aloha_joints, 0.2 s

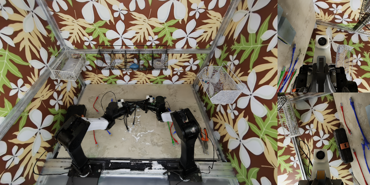R joints 20 116 58 51 -49 97, 419 -6 163, 33 94 -9, -25 0 -97, 11. L joints -29 102 45 49 21 -98, 392 11 174, 61 -78 -16, 26 0 97, 41. Camera -97 -48 886, 65 4 -76, 4 -100 -2
[-0.507, 1.786, 0.786, 0.855, 0.368, -1.706, 0.43, 0.348, 2.030, 1.007, 0.891, -0.857, 1.700, 0.12]

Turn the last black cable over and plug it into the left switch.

[-0.507, 1.790, 0.785, 0.858, 0.368, -1.706, 0.00, 0.348, 2.025, 1.006, 0.894, -0.856, 1.699, 0.00]
